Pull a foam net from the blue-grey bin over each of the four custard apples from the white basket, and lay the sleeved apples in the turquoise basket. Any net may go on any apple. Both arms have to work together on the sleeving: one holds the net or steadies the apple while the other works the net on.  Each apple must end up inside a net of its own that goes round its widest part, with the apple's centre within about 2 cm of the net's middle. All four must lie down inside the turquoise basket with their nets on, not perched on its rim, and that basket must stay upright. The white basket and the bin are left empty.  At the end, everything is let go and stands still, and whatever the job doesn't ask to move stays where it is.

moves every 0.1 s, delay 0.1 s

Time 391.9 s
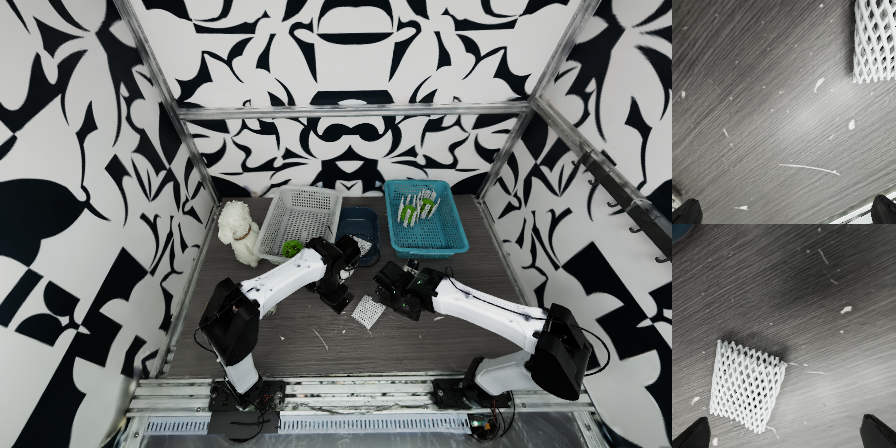C551 R545702341491594532591521465089 L497703341499600499577500436091

R515491493493478510500 L540508503500496499500
R515492490492477510500 L540509502499496499500
R515492490492477510500 L538508502499497499500
R515492489492477510500 L539509501499497500500
R515490488492476511500 L539509500498497500500
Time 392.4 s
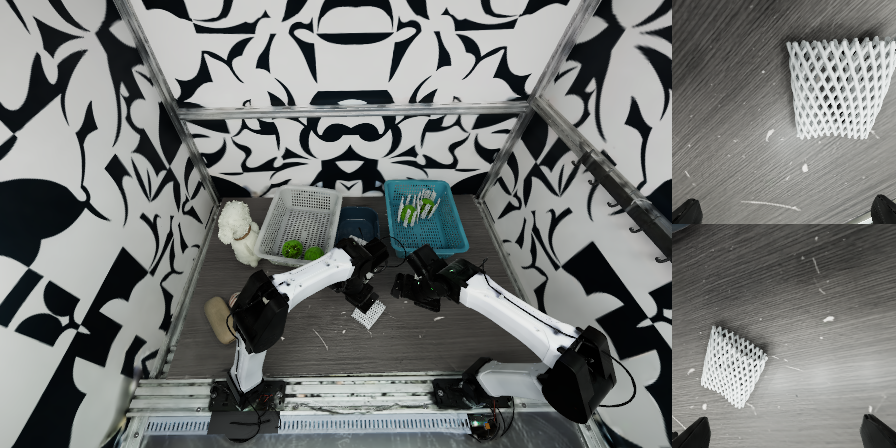C551 R554698342477595522594528479089 L514706343500600501578500437091

R513488489494477512500 L536509499498497501500
R512482492495476514500 L521508497497497501500
R510480493496476514500 L505506496497497502500
R509481493496477514500 L496504496497497502500
R502489492496481511500 L496503497497498502500
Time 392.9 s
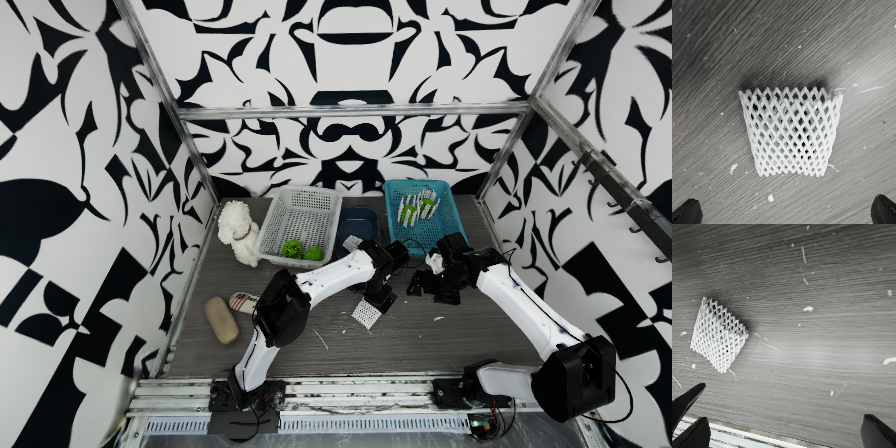C551 R565693342463593507593537496089 L524707343501600501578500438091

R500491490496483510500 L497503498498498501500
R499490492497485510500 L497503499
R501489495498488510500 L498503499
R501490497498490509500 L498503498
R500491496498490509500 L498503498
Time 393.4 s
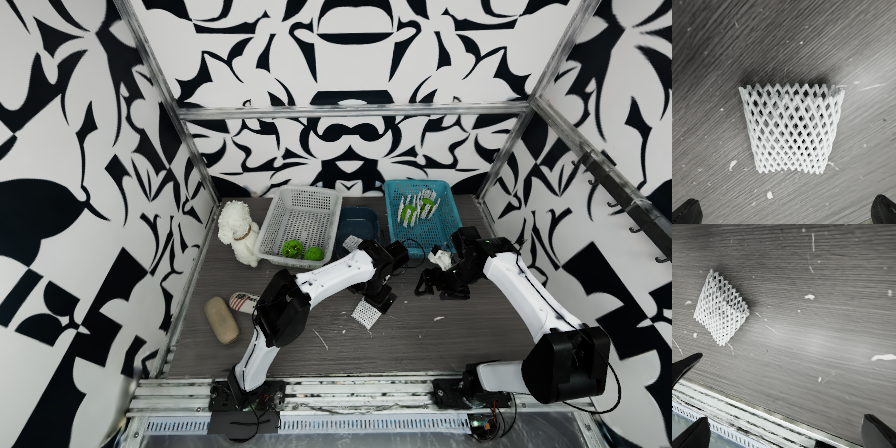C551 R568692341458591500591542505089 L524707342500600500579500439091

R500491496498490509500 L499503498
R500490496498491509500 L499503499
R498491496498493508500 L499503499
R495492497499494508500 L498503499
R494494497499496507500 L498502499
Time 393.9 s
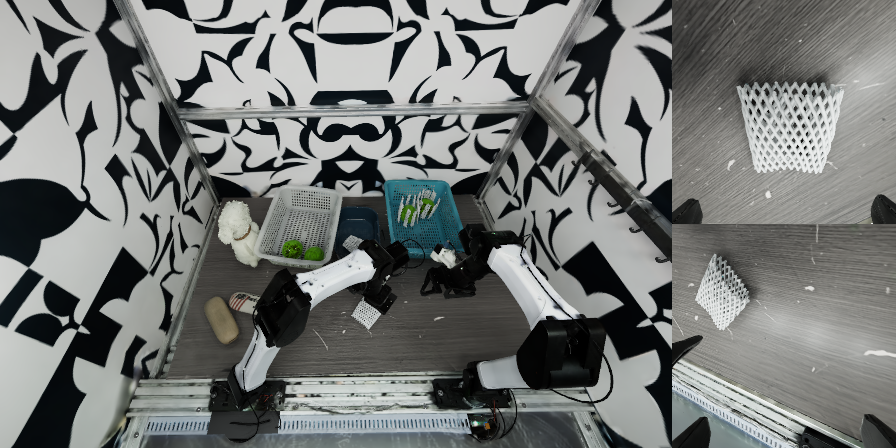C551 R570690341455589494588545511089 L524708342500600499579499439091

R493494498500498506500 L499502499
R493494499500499506500
R493494499500499506500
R493494499500499506500
R494495500500499505500
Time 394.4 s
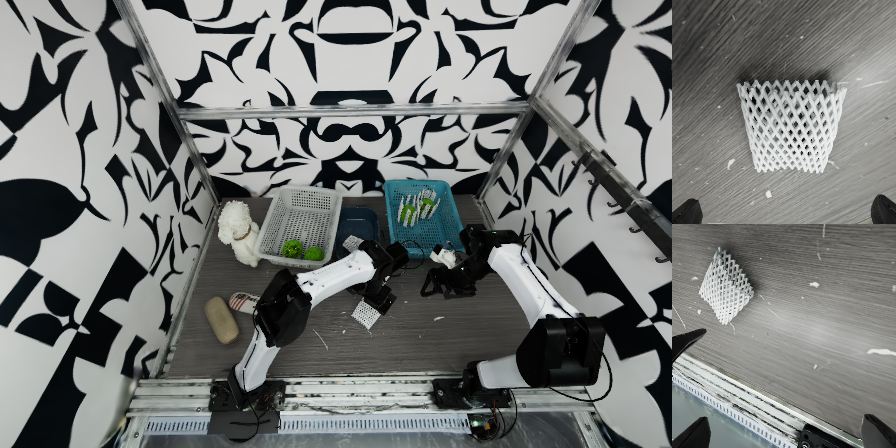C551 R569690340453588493587548512089 L524708342500600499579500439091

R496497500500500503500
R498499500
hold
hold
hold
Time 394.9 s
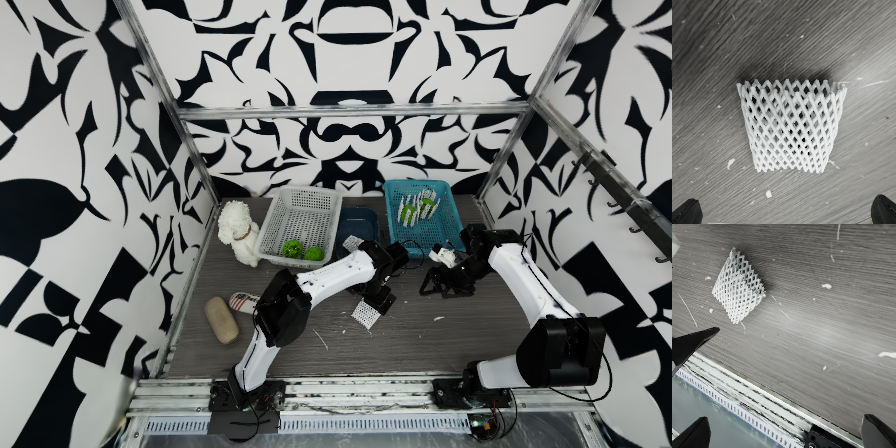C551 R568689340450586493585550513089 L524708342500600499579500439091

hold
L500514499500501500500
L501527498500502500500
L501528498
L505525501502503498500
L508522503502502497500
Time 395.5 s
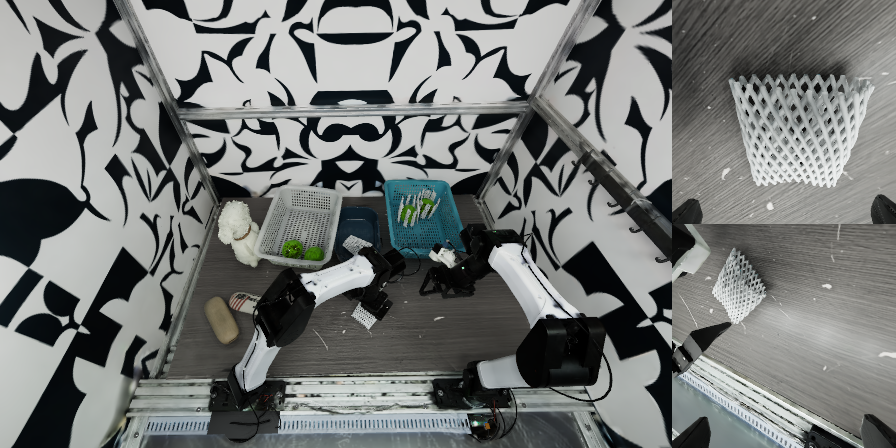C551 R568689340450586493585550513089 L522716340497600497579500439091

L507521503502503497500
L507517502502503497500
L507514502502503498500
L506512502501502498500
L506511501501502498500
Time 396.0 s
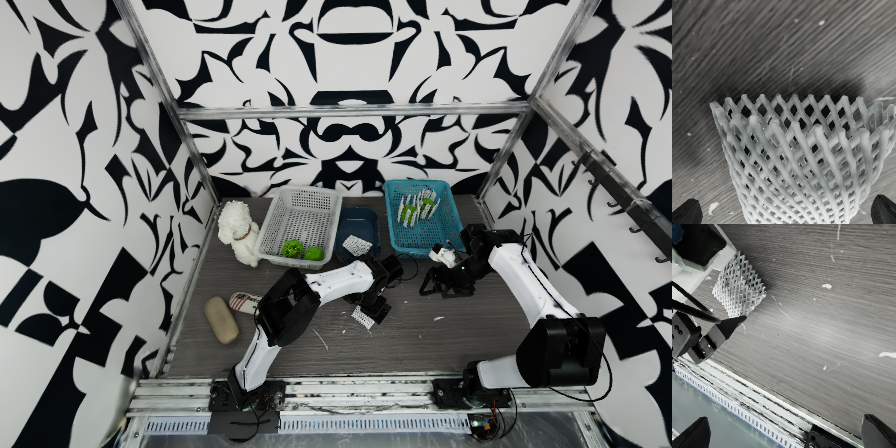C551 R568689340450586493585550513089 L523724341499600499579500439091

L504511500
L504510500
L505510500
L504510500
L503507499
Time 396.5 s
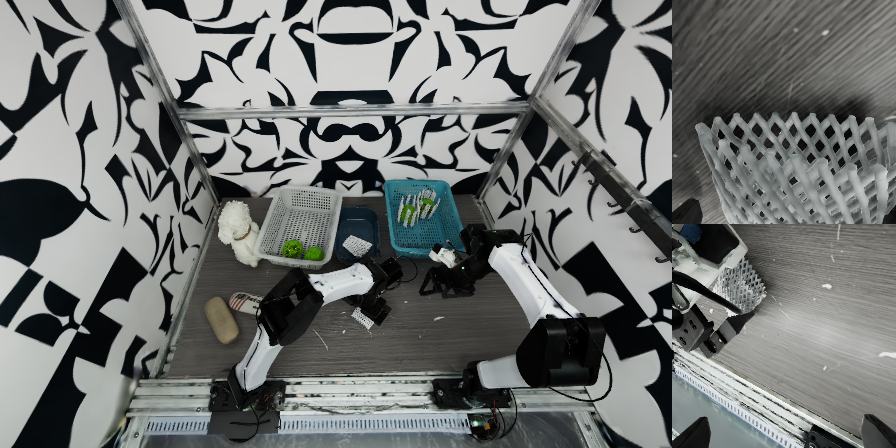C551 R568689340450586493585550513089 L523727341500600499579500439091

L503504499
L503502500
L503501499
L503501499
L502501499
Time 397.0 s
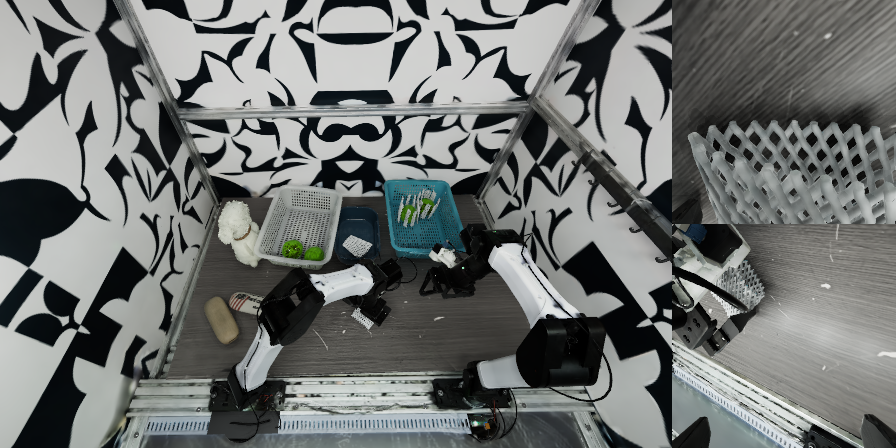C551 R569689340450587493586550513089 L523728341500600499579500438091

L502501499
L502501499
hold
hold
hold
hold
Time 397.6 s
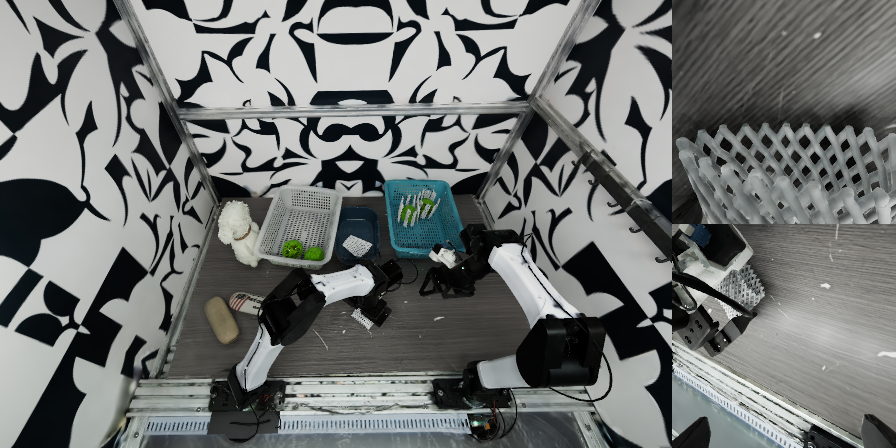C551 R569689340450587493586550513089 L524728341500600499578499437091

R500500500500500500460 L500499501500500500460
R500500500500500500460 L500499500500500500460
R500500500500500500460 L500499501500500500469
R500500500500500500460 L500499501500500500489
R500500500500500500460 L500499501500500500494
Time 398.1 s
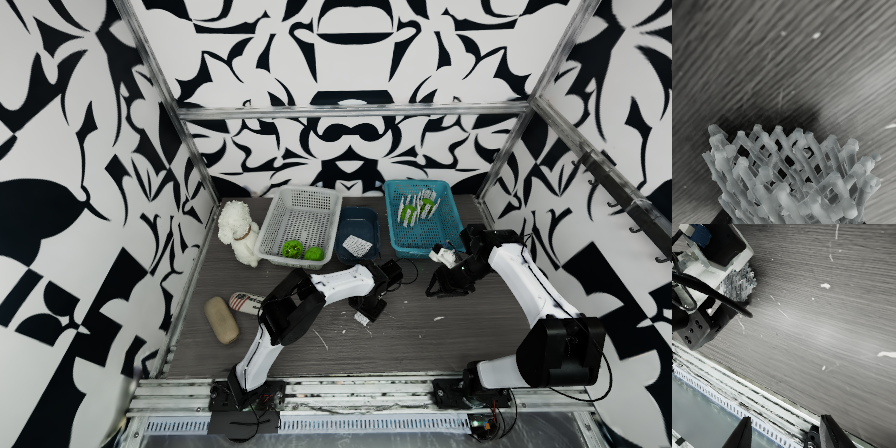C551 R569689340450587493586550513023 L524728341500600499578499437042

R500500500500500500477
hold
hold
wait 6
L500484500
L500470500501501499500
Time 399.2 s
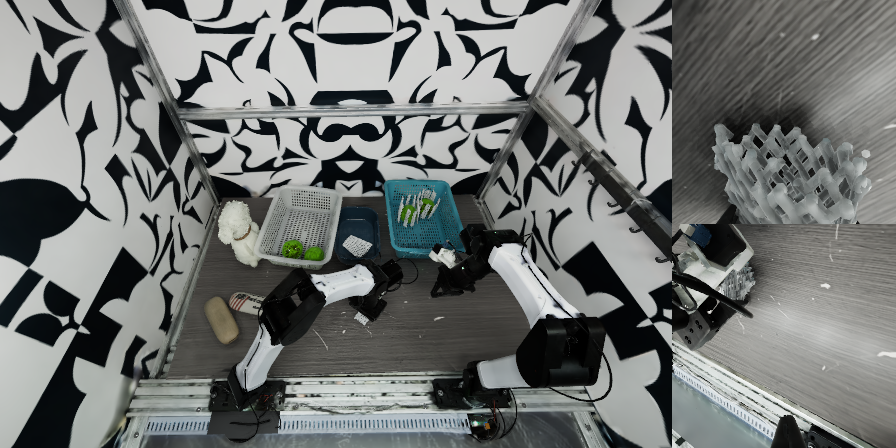C551 R569689340450587493586550513000 L524727341500600499578499437042

L500465499
L500464499505504492500
L501461499509507486500
L503465500512509480500
L508472503514511476500
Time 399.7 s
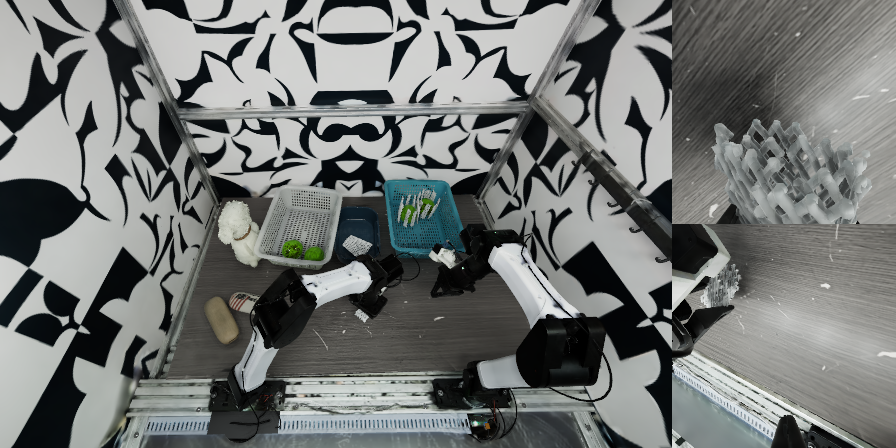C551 R569689340450587493586550513000 L523718340507600503574496433042

L512481506515511474500
L516485507515512474500
L519482510516512472500
L520478513517512471500
L520476513518512470500
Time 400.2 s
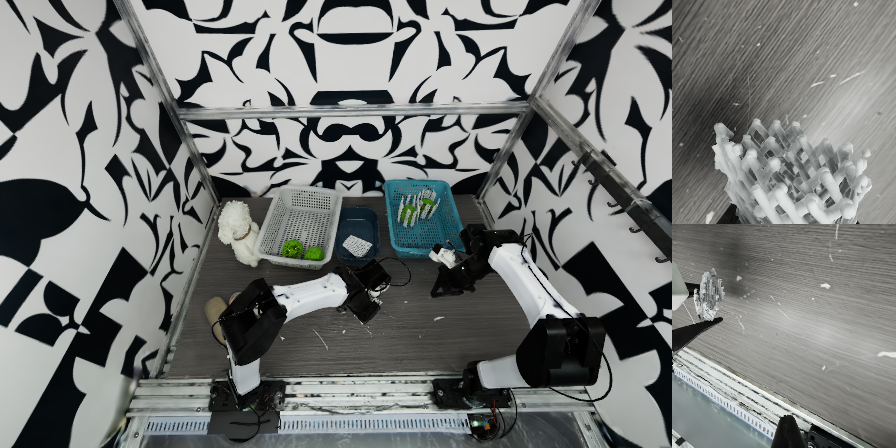C551 R569689340450587493586550513000 L524716338532594511562488422042

L520474513519512469500
L521473512519512469500
L521471512519512468500
L522468512519512468500
L521467511519513468500
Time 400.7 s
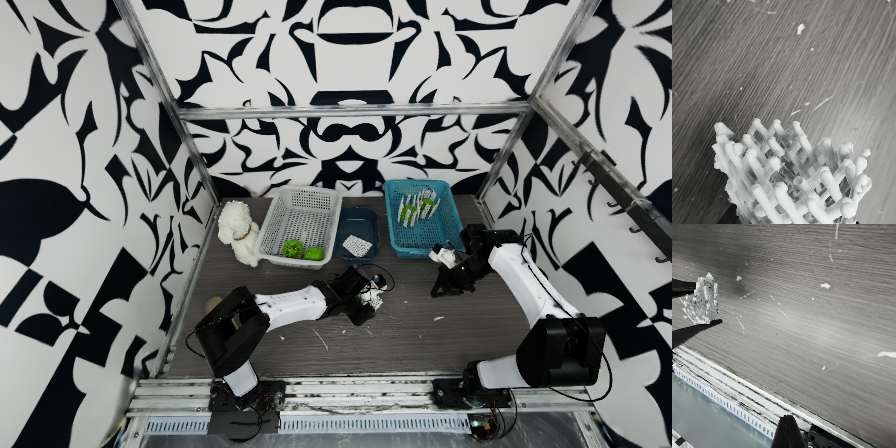C551 R569689340450587493586550513000 L527716340558579518547485413042

L520465510520513467500
L519463509521513467500
L518461508521513467500
L518460507521514467500
L517463506521514467500
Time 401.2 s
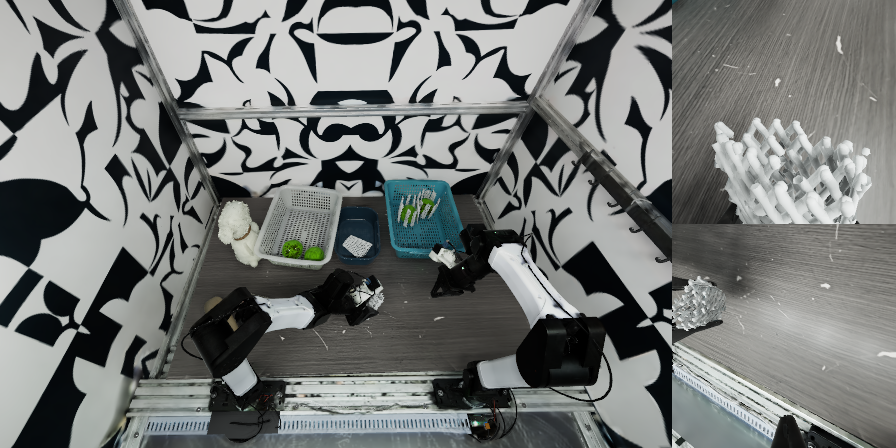C551 R569689340450587493586550513000 L531711342581555519531487406042

L514468503520514469500
L511476501519513472500
L509480500518511474500
R486495503 L506485500515508480500
R472490506 L503487499512505485500
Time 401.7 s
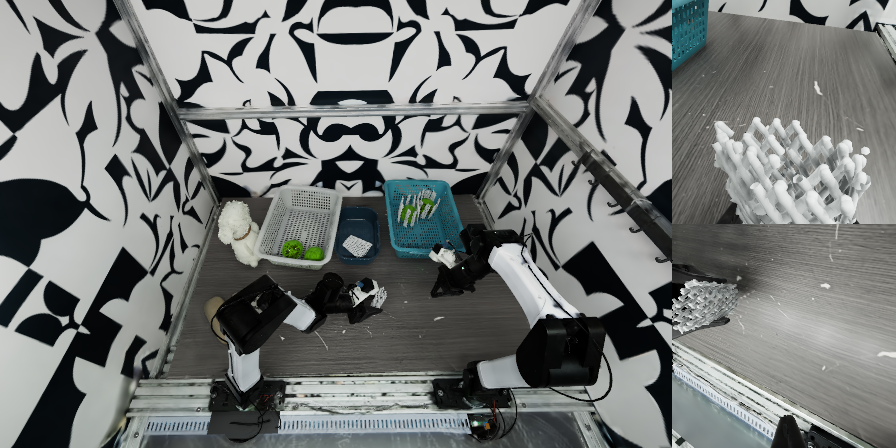C551 R567689340451587492586550512000 L535714343594531513516493402042

R461486508 L502486499510503488500
R466485511 L500487499508502490500
R471485512 L498493499506501493500
R475487512501503500500 L497495498505501494500
R476487510 L497496499504500495500
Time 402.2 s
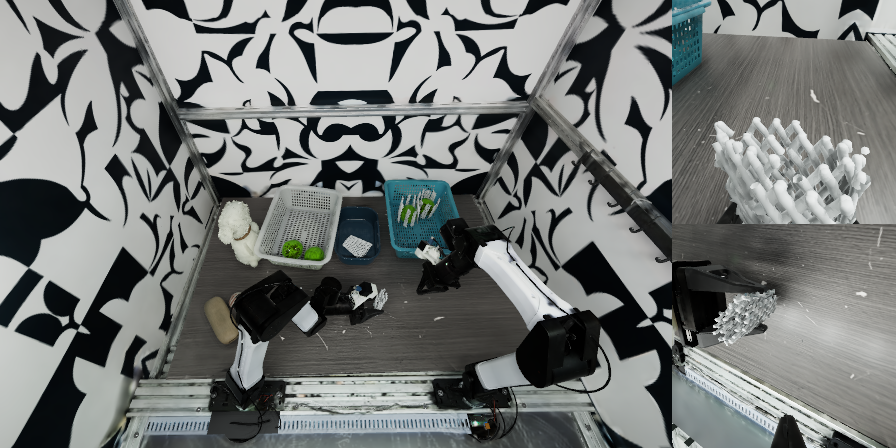C551 R555686342451587490586550512000 L536714343596525513514497401042

R479488510 L497497499503500495500
R483490508 L496496499503500495500
R485491508 L496495499503500495500
R486491507 L496493499503500495500
R487491507503500500500 L496493499503500495500
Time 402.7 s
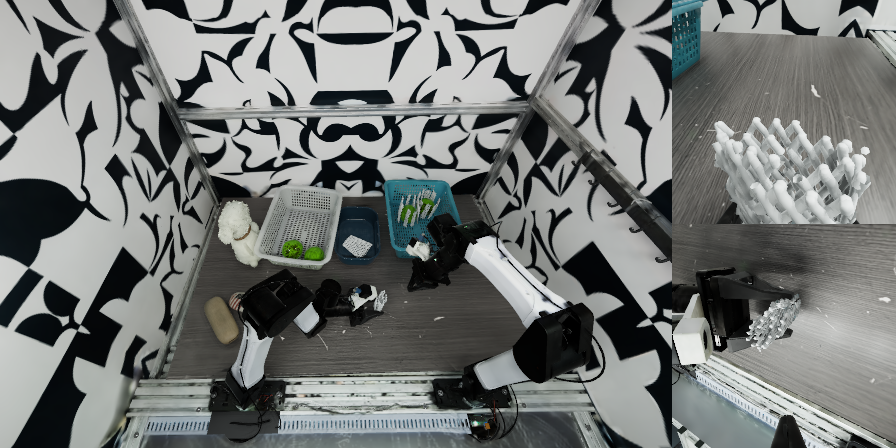C551 R550684343452587490586549510000 L536717343596525513514498401042

R487491507503500500500 L496493499503500496500
R487491507503500500500 L496494498503500496500
R489492507503499500500 L496493498502500496500
R492493507503499500500 L496493498502500496500
R494494506503499501500 L496493499502500496500
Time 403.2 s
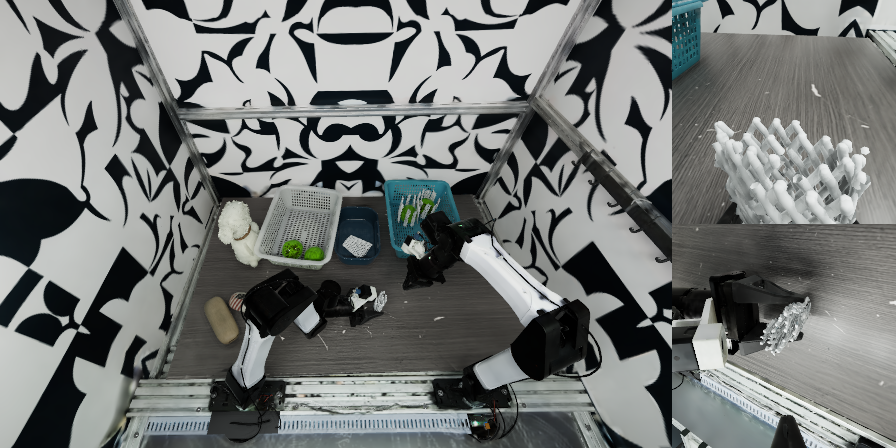C551 R548683343452587490587549510000 L536717343596524513514498401042

R495494505503499501500 L496492499502500496500
R495494505503499501500 L496492499502500496500
R495494505503499501500 L496491498502500496500
R495494504503499501500 L497492499502500497500
R497497502 L499492500502500497500
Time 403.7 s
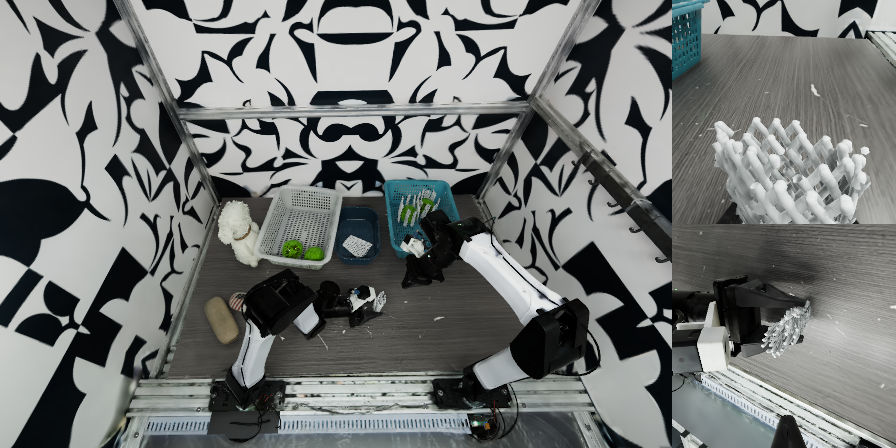C551 R547682344452587492586549511000 L536717343596523513514498401042

R498499501 L500493500
L500495500
L500498500
hold
hold
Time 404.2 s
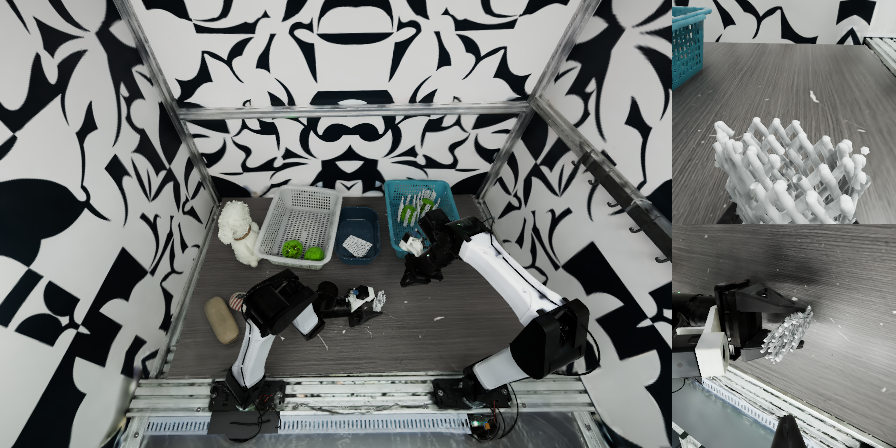C551 R546682345452587492586549512000 L536715343597521513514499401042

R494505499 L500499500500500500511
R487511498 L500499500500500500511
R489511498 L500499500500500500506
R490515497
R491516498
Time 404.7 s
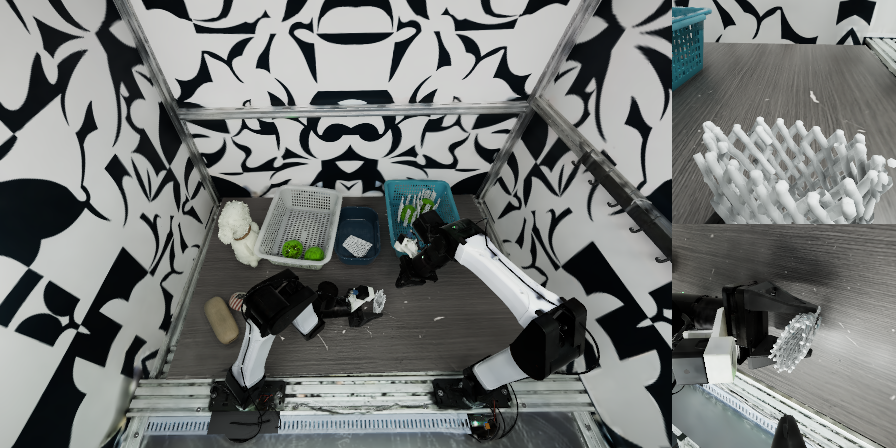C551 R542683344451587493586549514000 L536715343597521513514499401052

R490517497
R493514497
R495513499
R496513499
R495515497
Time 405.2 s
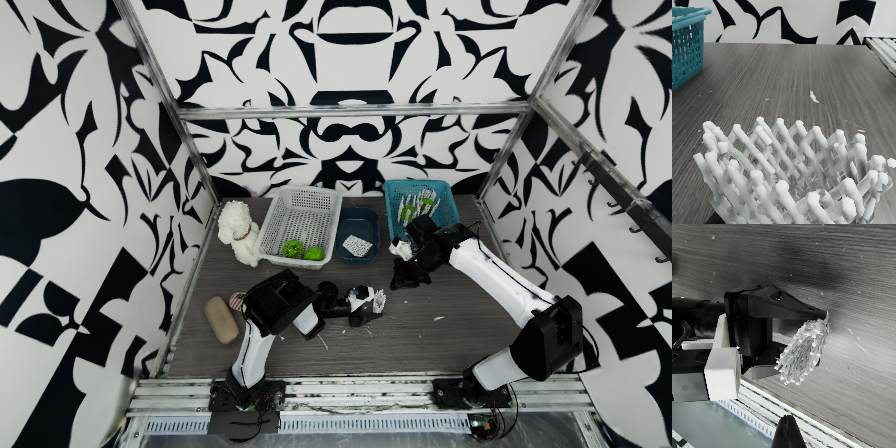C551 R539686344451587494586549514000 L536715343597521513514499401052

R495515497
R495514497
R496513498
R498512497
R500510497
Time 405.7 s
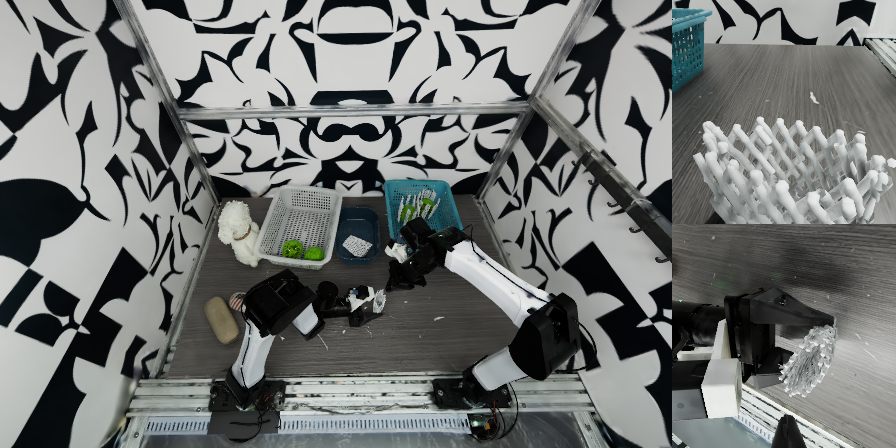C551 R536688344451587494586549513000 L536715343597520513514499401052

R502509497
R502509497
R503509497
R503509497
R502507497
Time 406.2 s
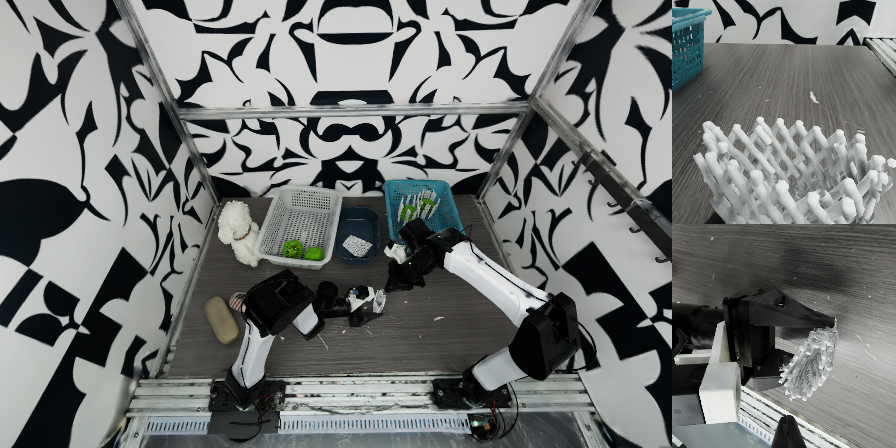C551 R536689343451587493586549513000 L536715343597521513514499401052

R501504499
hold
hold
hold
R498506500499506502500 L500503500
R496511500498513504500 L500505500
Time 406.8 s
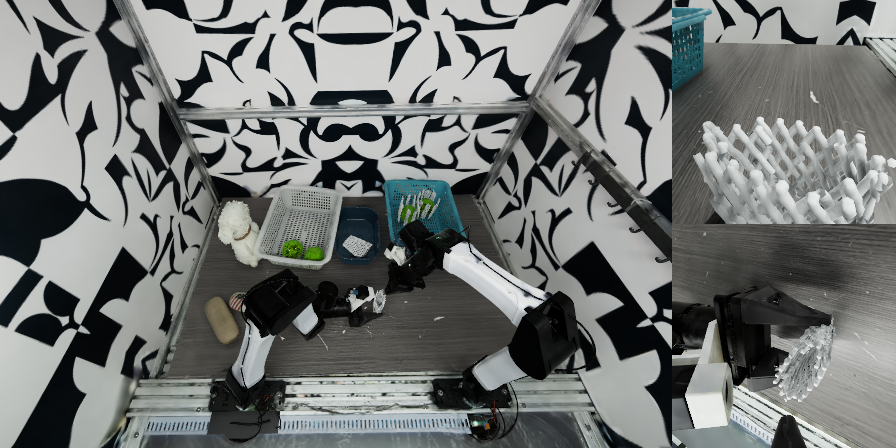C551 R537693343452587492587549509000 L536715343597521513514499401052

R493514501498518506500 L500507500
R490507503500520509500 L500509500
R486502507503521510500 L500509500
R486502509503521511500 L500510500
R487503510503516509500 L500508500
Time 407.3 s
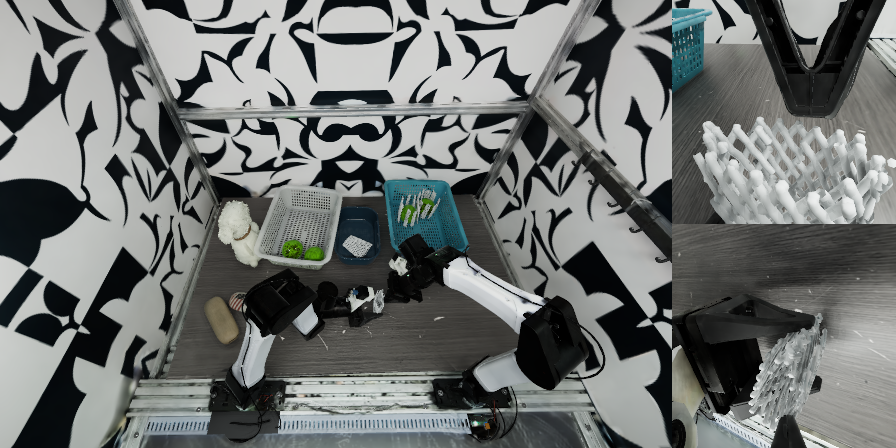C551 R536702341447585499584552486000 L536716343597520513514499401052

R490503511504511507500 L500508500
R491499511504506505500 L500507500
R493498509505503504500 L500507500
R494499507504502503500 L500506500
R495503505503501502500 L501503500
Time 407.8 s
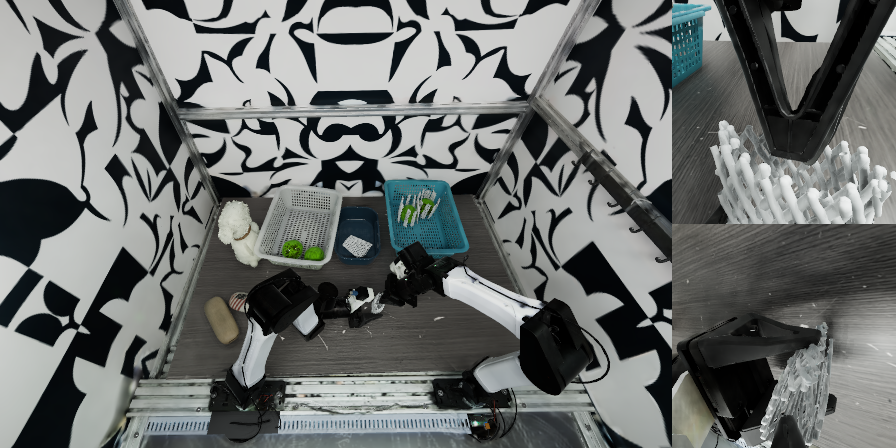C551 R534704342444583504581556481000 L535717342597521513514499401052

R495504503503500502500
R495505504503500502500
R495506503
R495505504
R495505504
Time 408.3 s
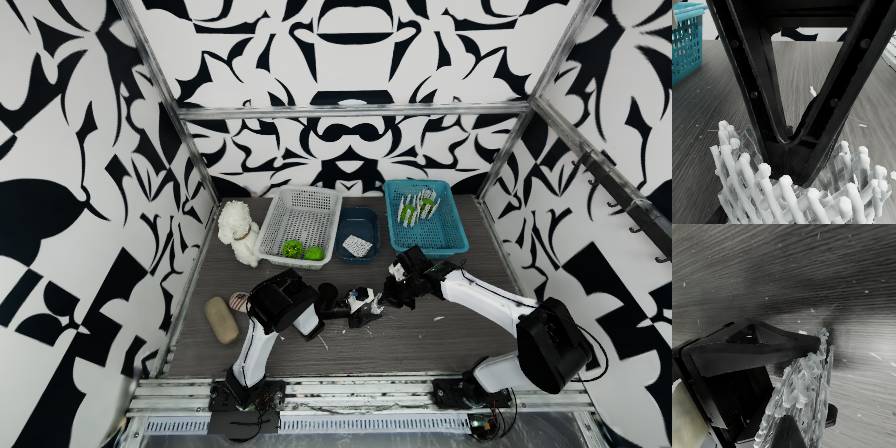C551 R533708342443582505580556481000 L535718343597521513514499401052

R496504504
R496502503
R497499503
R497498503
R498498503
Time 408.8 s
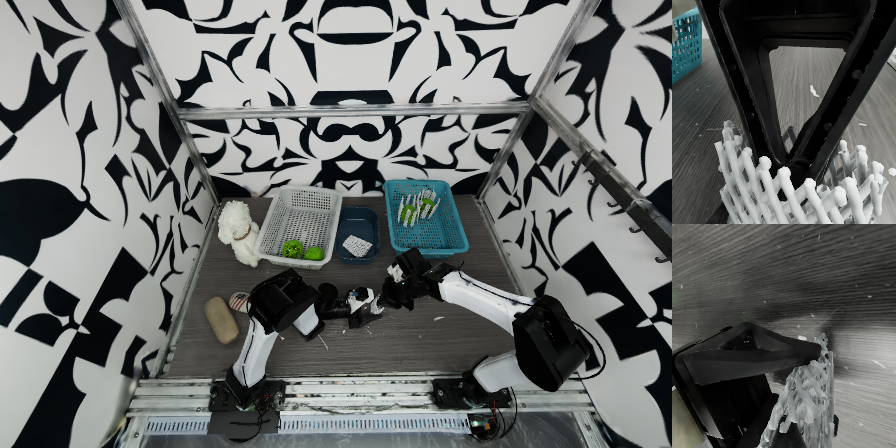C551 R532709343443582506580557482000 L535718343597521513514499401052

R498498502
R498498502
R498499502
R498499502
R499499502
R499499501
R499499501
R499499501
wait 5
L500500500500500500539
L500500500500500500539
L499500500500500500521
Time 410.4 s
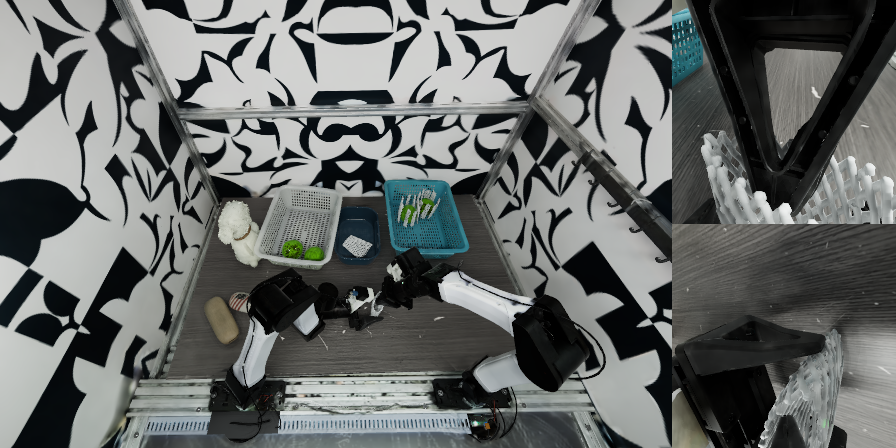C551 R531708344442581508579558483000 L536717343597520514514499401090

R502501497
R502501497
R502501497
R502501497 L491499498
R502501497 L483497497
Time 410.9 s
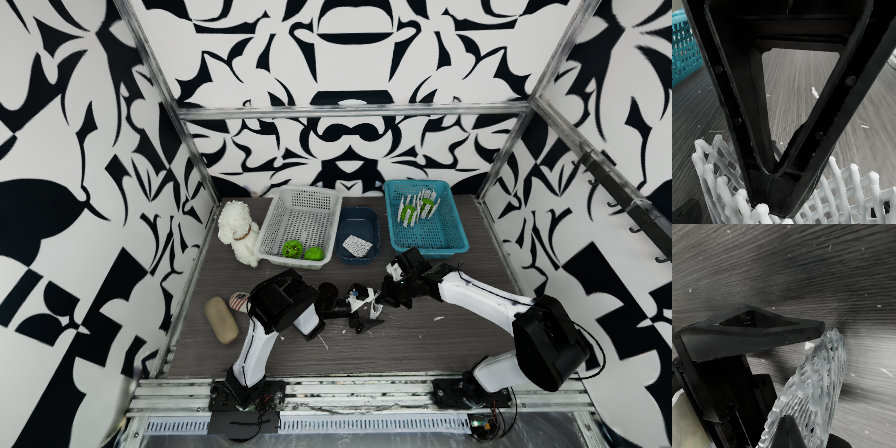C551 R532708344443581507580558483000 L535718343597521513514499401091

R501504498 L469493495
R500507499 L460486494501500500500
R500509500 L465471494500499502500
R500512500 L472462494498498505500
R499510501 L480465493496498507500
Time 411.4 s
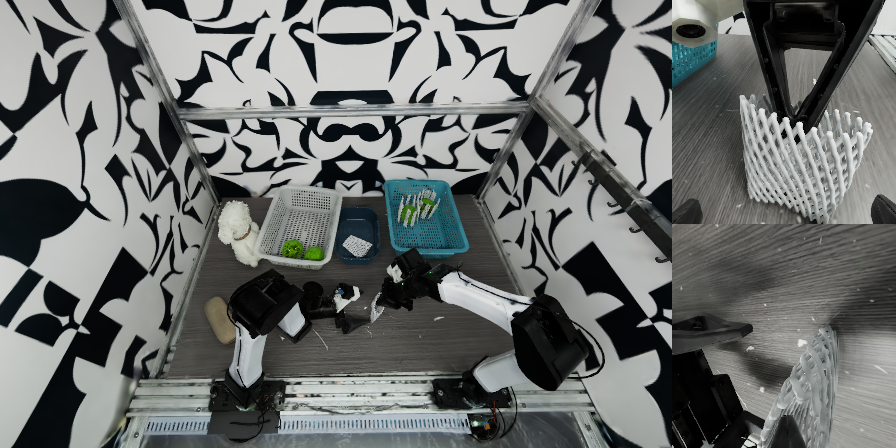C551 R532711343443582506580557481000 L523706342596520517518499402091

R500507502500500495500 L484472493491496511500
R500505502500500490500 L487484493485494516500
R501504502500500485500 L490484496483492519500
R502500505500500482500 L487479505484489520500
R504500505500501480500 L482483508482488522500
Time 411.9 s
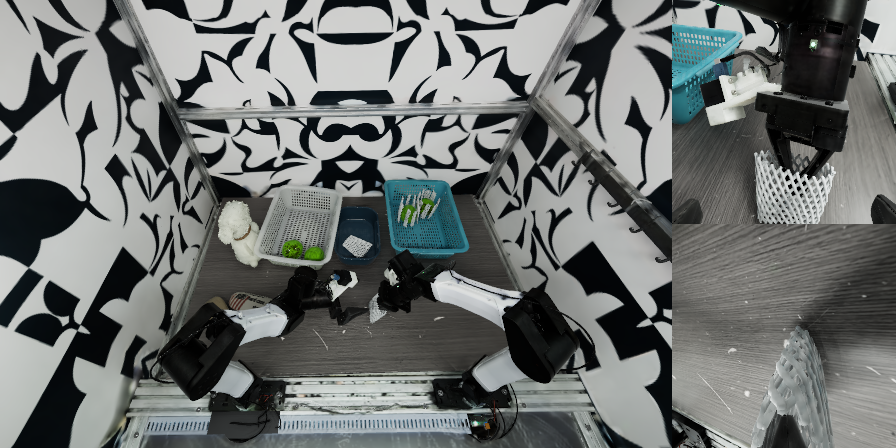C551 R531713342454589503587546483000 L520687343592531522525493403091

R506501504500502483500 L481499505483490520500
R508503502499503482500 L472510510483490521500
R509503502499503481500 L464516516483490521500
R506501503499502482500 L463511520486490518500
R506500503499502483500 L463509523488491517500
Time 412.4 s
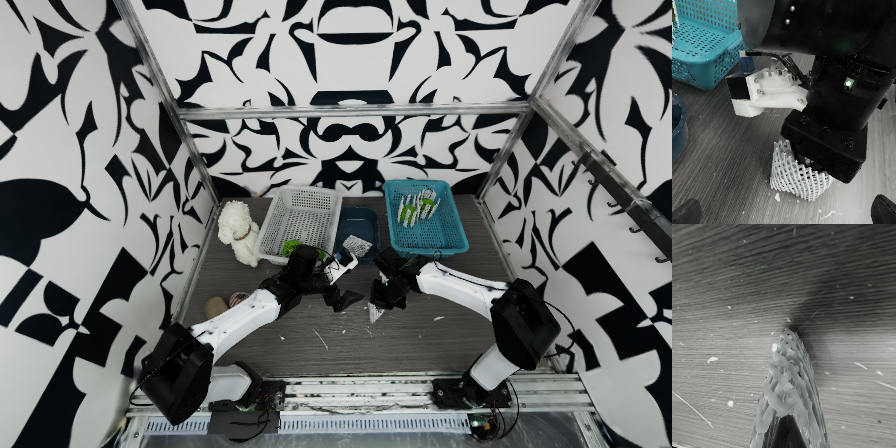C551 R530714342472596501595527484000 L511684351582551526539484409091

R508501502499502482500 L463514521488493517500
R509501502499503482500 L460515523487493517500
R507501501500502482500 L459513523488493516500
R507501501500502482500 L459511522488493516500
R506500501500502483500 L460510521488493516500
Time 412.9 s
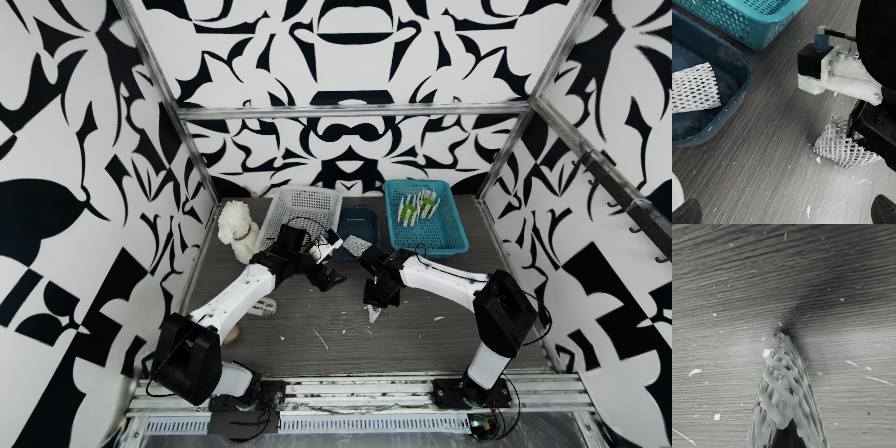C551 R529714342490599499598510484000 L497686363569567527552479417091

R507503502500503487500 L460509521488494516500
R508505502500503491500 L459510521488494516500
R509506502501502494500 L459510520487494516500
R507504503501502495500 L458510519487493516500
R506503503501502496500 L458509518486493516500
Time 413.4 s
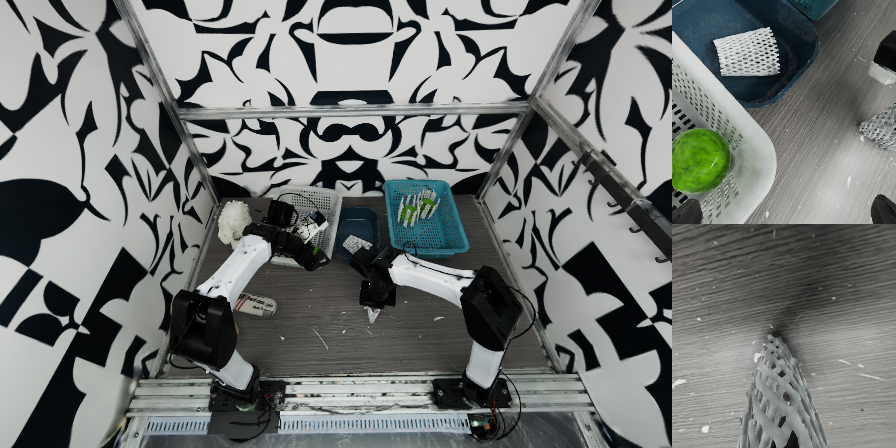C551 R530715342496600498598504483000 L484686376555580525564479426091

R506503502501502496500 L458509518486493516500
R505503502501501496500 L458509517486493516500
R505502503501501496500 L458510516485493516500
R505502502501501496500 L457509515485493516500
R504501502501501497500 L458513514484493516500
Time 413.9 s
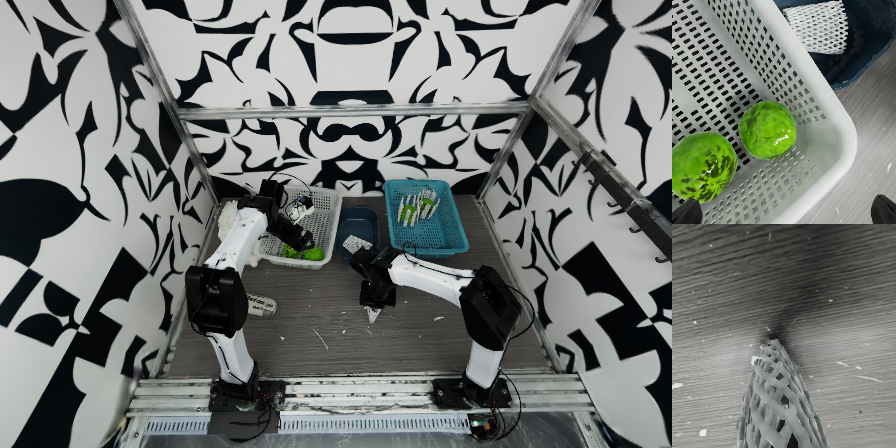C551 R531716343498600499598502482000 L471686388541589521573482434091

R503500502 L460516510484493516500
R501499502 L465518504484493515500
L474515497486495511500
L480517492487496510500
L484518491488496509500
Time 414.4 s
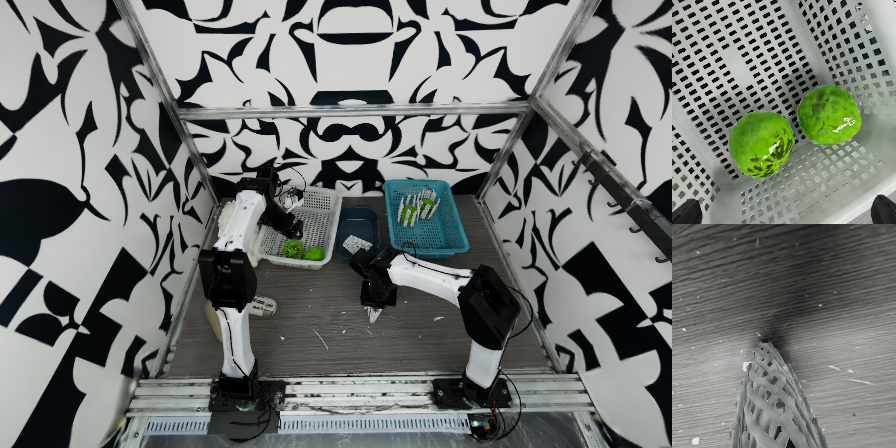C551 R532716343500600499598500482000 L461691395526596514580486442091

L486520493489495508500
L488519494490495508500
L489517494491496507500
L491514494492496506500
L492513494493496506500
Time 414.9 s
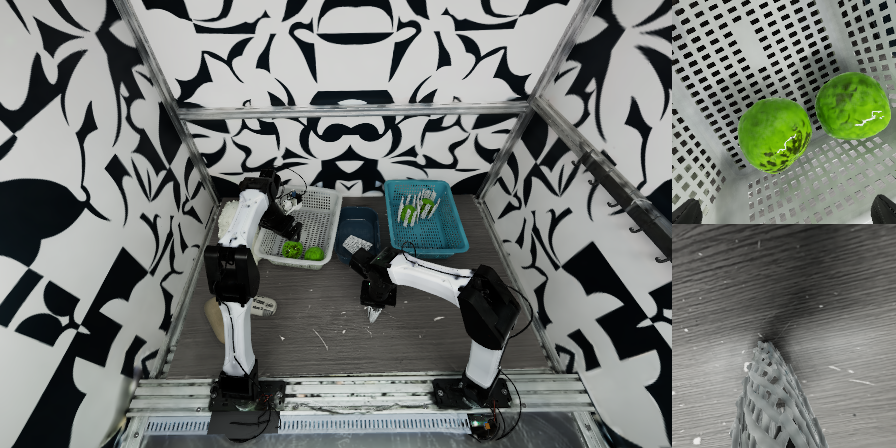C551 R531716343500600500598500482000 L458695396520598509583488446091

L492513494493496506500
L493513495493497506500
L494510494494498504500
L495508493494498503500
L495506492494499503500
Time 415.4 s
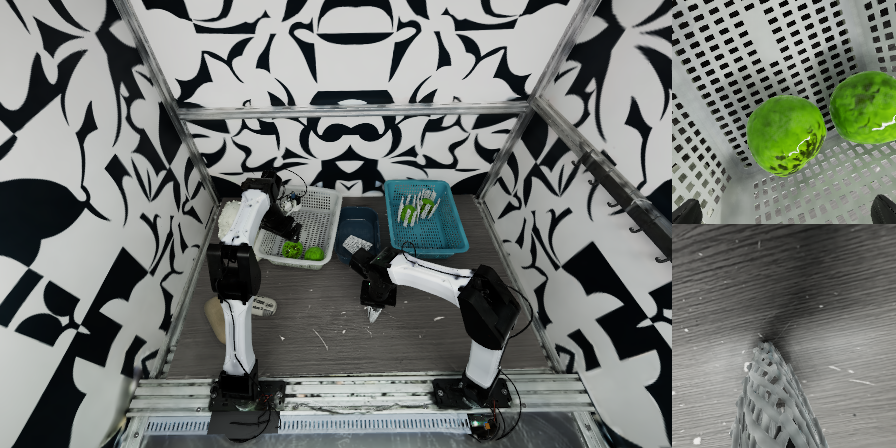C551 R531716343500600500598500482000 L457698397517598507585489449091

L496505492495499503500
L496505492495499503500
L496506492495499503500
L497505493495499502500
L498504495496500501500
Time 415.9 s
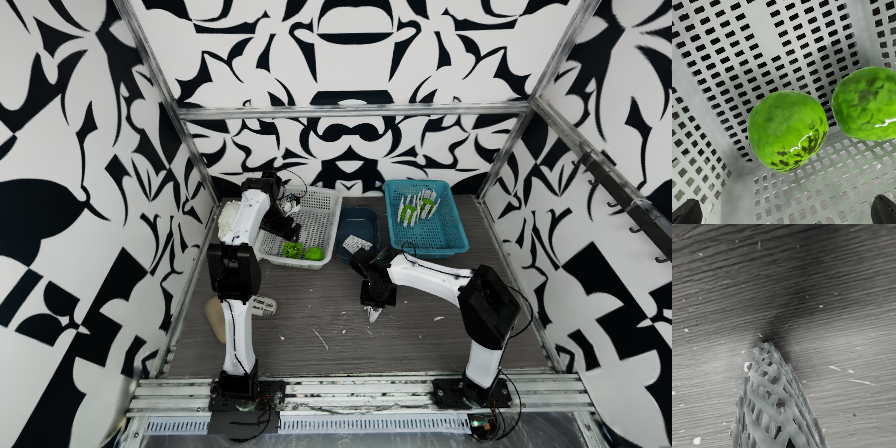C551 R531716343500600500598500482000 L456699395515599504586489450091

L499502497
hold
hold
hold
hold
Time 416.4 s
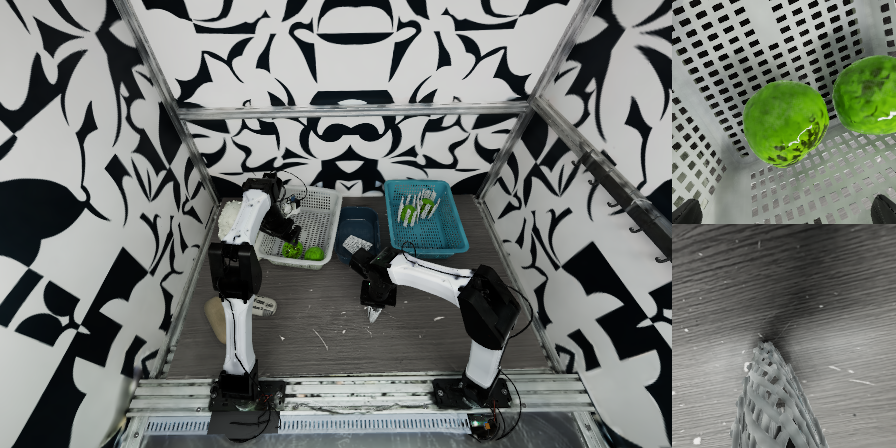C551 R531716343500600500598500482000 L456699394514599502586489450091

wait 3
R500500500500500500514 L501513500498500500495
R500500500500500500512 L502526500496500501495
R500500500500500500509 L503537500494500501500
L503546499493500501500
R502486500500499501500 L504545499495500501500
